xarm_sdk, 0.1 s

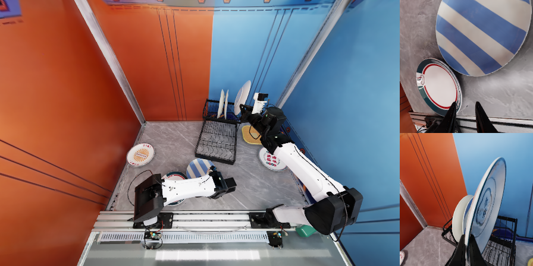R 452 -162 409, 93 36 0, 35 -91 -22, 6. L 148 62 104, 36 33 -87, -36 -81 -46, 28. Camera -56 58 795, 65 0 -76, 0 -100 0
right.set_servo_cartesian([452.3, -162.2, 408.6, -89.6, -77.1, -69.5])
right.set_gripper_position(50)
left.set_servo_cartesian([148.3, 62.0, 103.5, -152.1, -10.1, -29.1])
left.set_gripper_position(248)

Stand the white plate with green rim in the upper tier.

right.set_servo_cartesian([472.9, -152.9, 425.0, -69.1, -78.0, -86.7])
right.set_gripper_position(0)
left.set_servo_cartesian([123.1, 89.0, 91.3, -143.7, -2.7, -26.6])
left.set_gripper_position(252)
